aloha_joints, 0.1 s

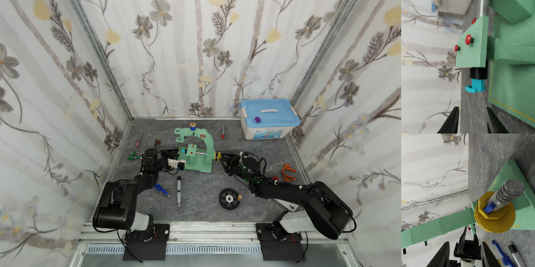R joints 37 80 26 39 -3 101, 314 -57 155, 74 62 -26, -32 0 -95, 35. L joints -4 83 27 33 32 87, 361 189 126, 73 -59 -34, -42 0 -91, 30. Camera -126 60 897, 63 0 -78, 0 -100 0
[-0.072, 1.450, 0.466, 0.573, 0.566, 1.520, 0.32, 0.653, 1.401, 0.460, 0.679, -0.054, 1.760, 0.36]

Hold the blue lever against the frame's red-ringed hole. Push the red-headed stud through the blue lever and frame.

[-0.093, 1.385, 0.443, 0.487, 0.451, 1.370, 0.31, 0.656, 1.305, 0.670, 0.154, -0.043, 1.665, 0.36]
